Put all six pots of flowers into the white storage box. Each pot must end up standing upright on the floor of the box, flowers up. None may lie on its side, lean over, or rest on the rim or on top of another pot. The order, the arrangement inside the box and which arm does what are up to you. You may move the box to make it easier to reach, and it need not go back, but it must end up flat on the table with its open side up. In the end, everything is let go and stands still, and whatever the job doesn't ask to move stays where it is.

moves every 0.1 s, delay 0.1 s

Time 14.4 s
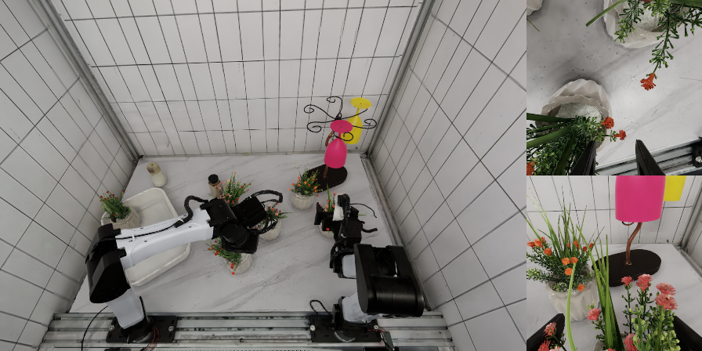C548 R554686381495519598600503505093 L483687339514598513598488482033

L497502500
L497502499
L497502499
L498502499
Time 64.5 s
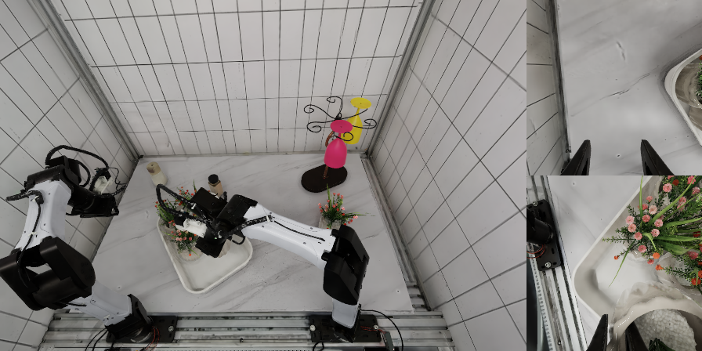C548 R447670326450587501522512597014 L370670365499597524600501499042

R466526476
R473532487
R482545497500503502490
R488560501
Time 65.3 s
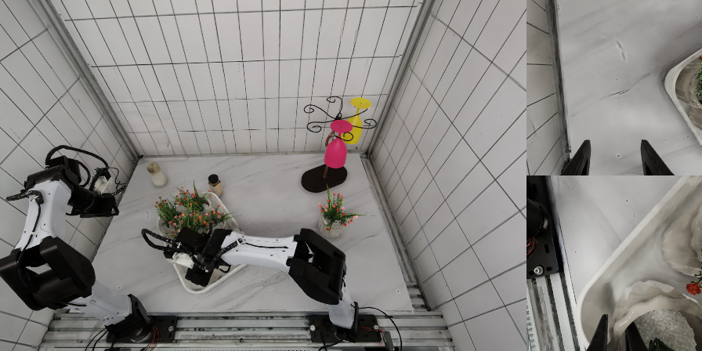C548 R441696318453589498521513597014 L370670365499597524600501499042

R488514502501501504490
R490510501501501503490
R493509499
R495510498
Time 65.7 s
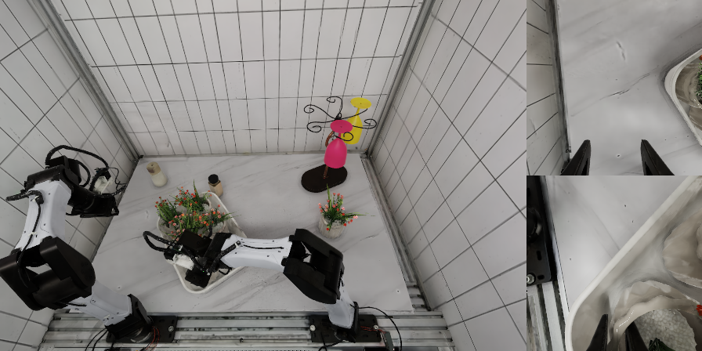C548 R439697320450586500520512597014 L370670365499597524600501499042

R497511498
R498511498
R499511498
R500507498
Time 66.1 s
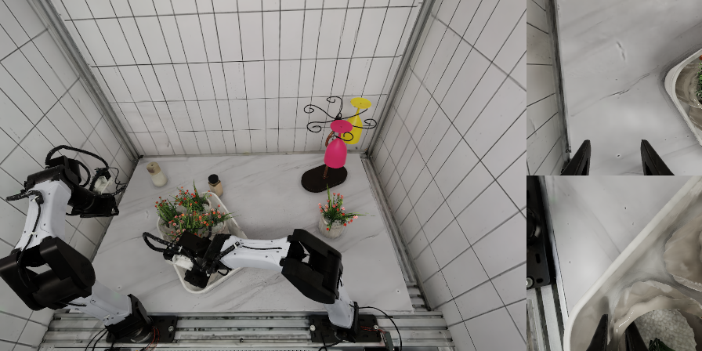C548 R438699319450587500521512597014 L370670365499597524600501499042

R499502499
hold
hold
hold
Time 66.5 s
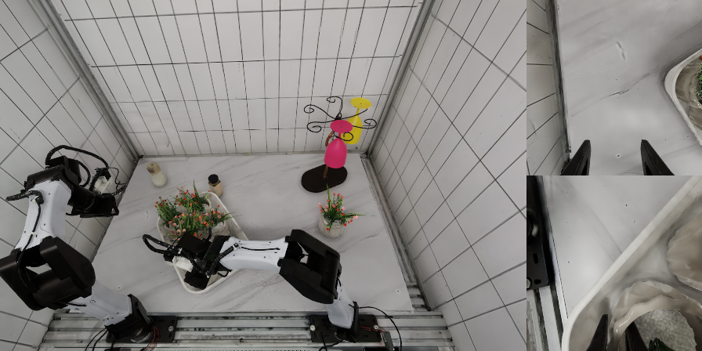C548 R438699319450587500521512597014 L370670365499597524600501499042

hold
R501500500500500500514
R501500501500500500513
R501490500500500500511
R503481499
R506465500
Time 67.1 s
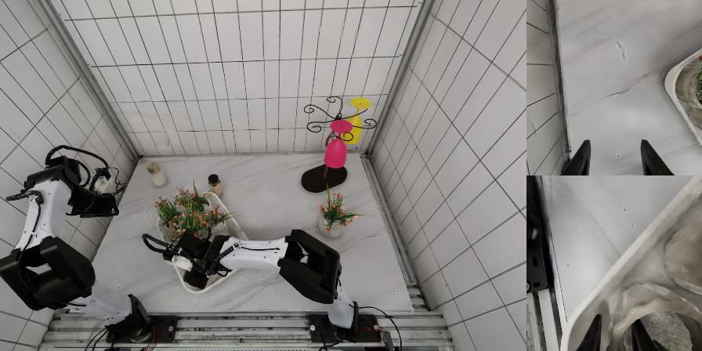C548 R437699319449586501521511597026 L370670365499597524600501499042

R509449502499501498500
R526446508500502497508
R543447514500504496508
R565458521500506493500
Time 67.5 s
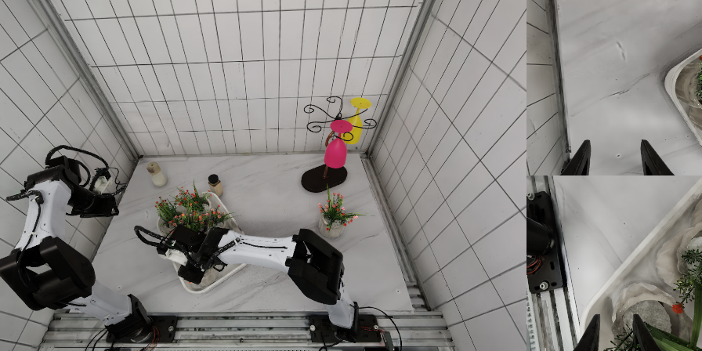C548 R439685321449586502522511597033 L370670365499597524600501499042

R577468529500508492500
R586481530500509490500
R590491528500510488500
R589496526500510487500
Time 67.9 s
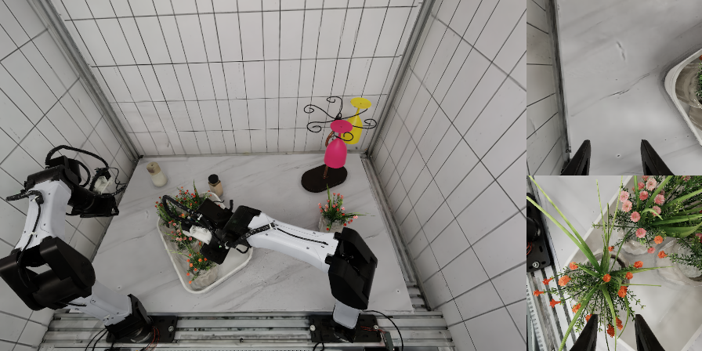C548 R461675333452587510535508593033 L370670365499597524600501499042

R587498525499510487500
R587499525499511487500
R587501524498511486500
R587502522498511486500
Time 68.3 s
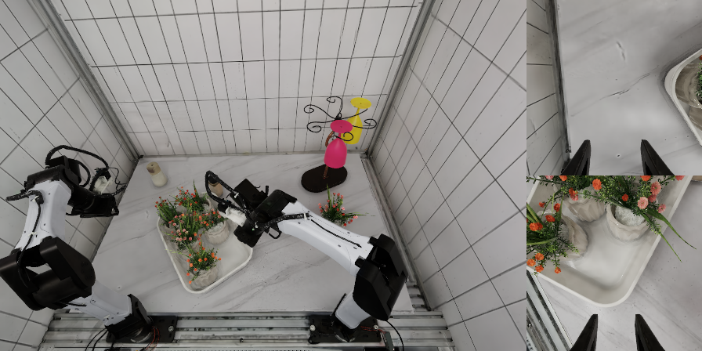C548 R485673345463591519551503586033 L370670365499597524600501499042

R586503520497511486500
R585505519496511487500
R584505518496511487500
R583505517495510488500
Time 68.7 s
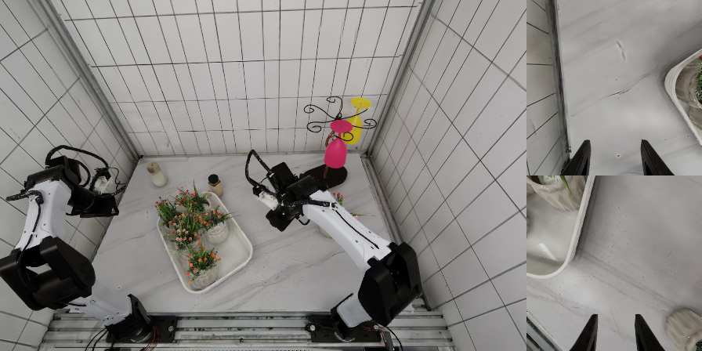C548 R511674357476594524566497575033 L370670365499597524600501499042

R581505516495509488500
R579505518494508489500
R576506520494508490500
R575510522494507491500
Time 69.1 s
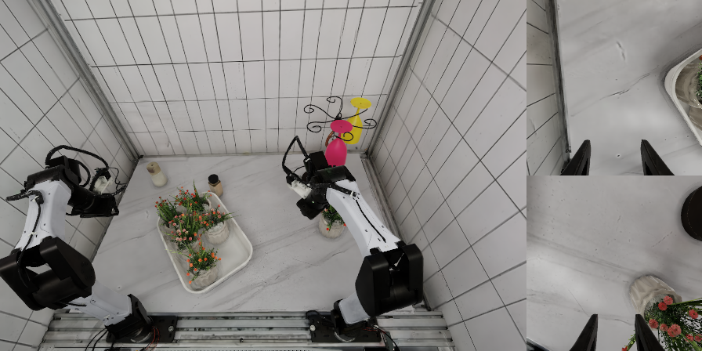C548 R537675367490596525577492564033 L370670365499597524600501499042

R574513520493506492500
R566517518494504494500
R559520517495502495500
R539522510496500497500
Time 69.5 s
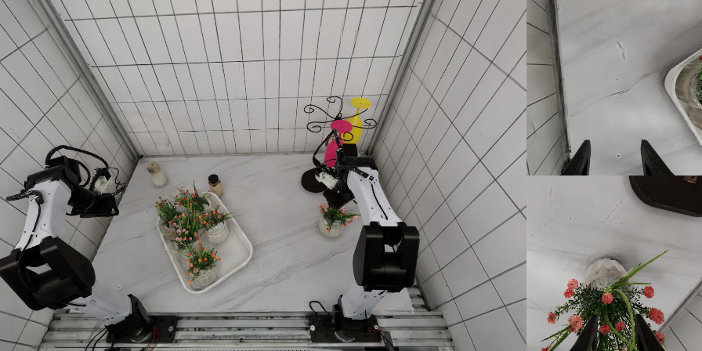C548 R560681375499598521583489555033 L370670365499597524600501499042

R525521506497498498500
R511513501498497499500
R505508496498498500500
R501507492496498501500
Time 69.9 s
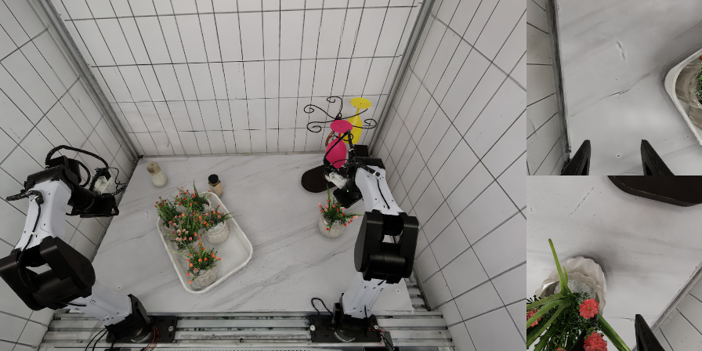C548 R566685379501597523582486555033 L370670365499597524600501499042

R501506490495499501500
R501506489495499501500
R501506489495499501500
R500506489495499501500
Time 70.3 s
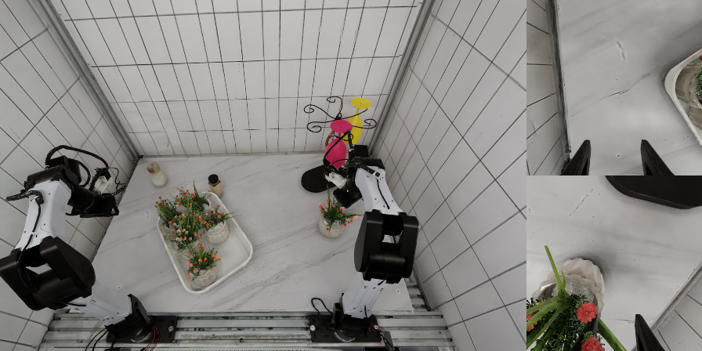C548 R566686379501597523582486556033 L370670365499597524600501499042

R500504491496500501500
R499503494497500501500
R499502496
R499501498
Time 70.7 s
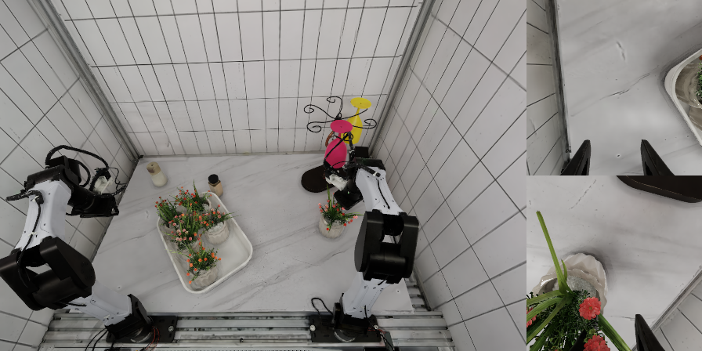C548 R567687377501598520582488556033 L370670365499597524600501499042

hold
hold
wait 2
R495508500
R491517499
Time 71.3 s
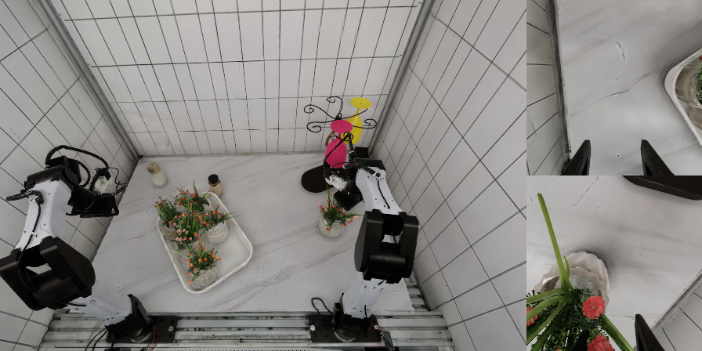C548 R566687376500598519582489557033 L370670365499597524600501499042

R491527499
R494530504
R495525509505500499500
R497522511505501499500
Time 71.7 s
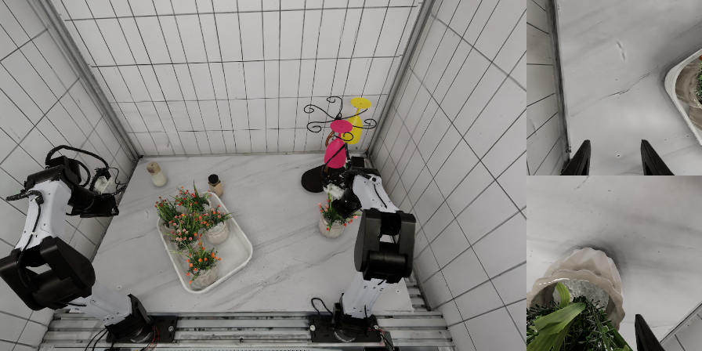C548 R565698372499599515582492557033 L370670365499597524600501499042

R497512512505501499500
R498504512505501499500
R498499510505501499500
R497498508504501500500
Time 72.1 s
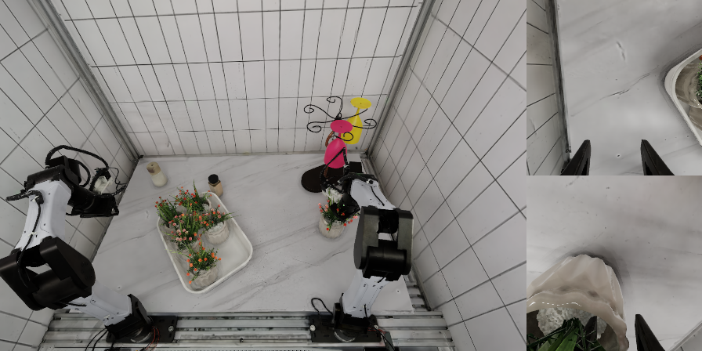C548 R565701374500599517582491557033 L370670365499597524600501499042

R497498505
R497498505
R497498504502500500467
R498497502501500500467
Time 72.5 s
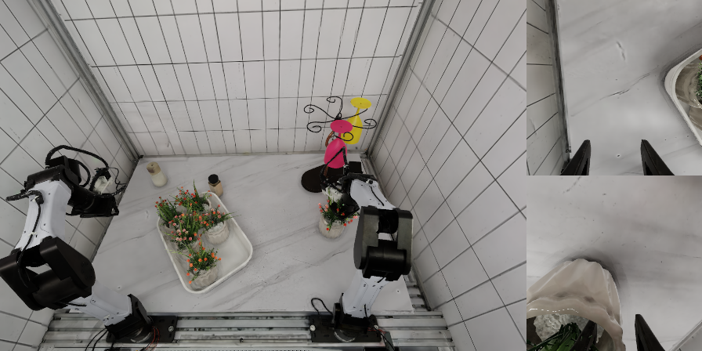C548 R565701375500598519582490556014 L370670365499597524600501499042

R499497501501500500486
R498498498499500500490
R499493499499500500490
R499489499499500500490
